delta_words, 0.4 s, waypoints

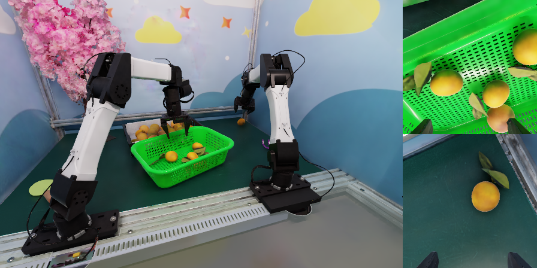R 241 317 1043, -4 83 55, 99 11 -10, 63. L -100 310 695, 7 100 0, 97 -7 24, 72. Camera 432, 0 40 91, 100 0 0

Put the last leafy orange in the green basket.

R right 19 down 12 away 17 tipnear 1 cw 3 open 1 L right 62 up 11 near 56 tipnear 6 ccw 15 tipright 1 close 1
